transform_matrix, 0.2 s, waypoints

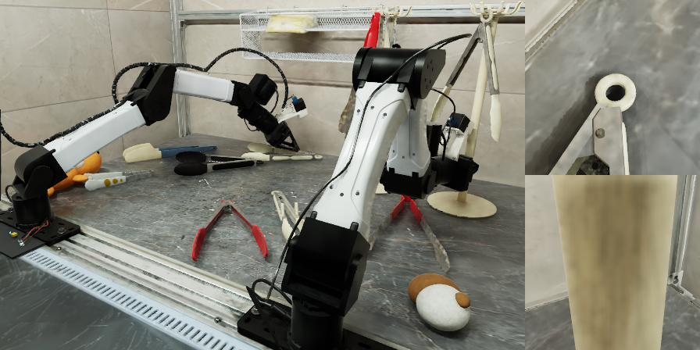R 562 -405 90, 88 -46 -9, -46 -89 1, 17. L 637 61 49, 52 -54 -66, -78 -62 -10, 34. Camera -374 -458 372, 80 49 -34, 53 -85 0
right matrix: 0.086 -0.464 0.882 0.562 -0.030 -0.886 -0.463 -0.405 0.996 0.013 -0.090 0.090; gripper: 0.017
left matrix: 0.354 -0.776 0.522 0.637 -0.561 -0.623 -0.545 0.061 0.748 -0.100 -0.656 0.049; gripper: 0.034

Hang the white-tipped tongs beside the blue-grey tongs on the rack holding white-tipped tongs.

right matrix: 0.083 -0.467 0.880 0.562 -0.028 -0.884 -0.467 -0.405 0.996 0.014 -0.087 0.090; gripper: 0.000
left matrix: 0.357 -0.786 0.506 0.642 -0.563 -0.613 -0.554 0.060 0.745 -0.087 -0.661 0.016
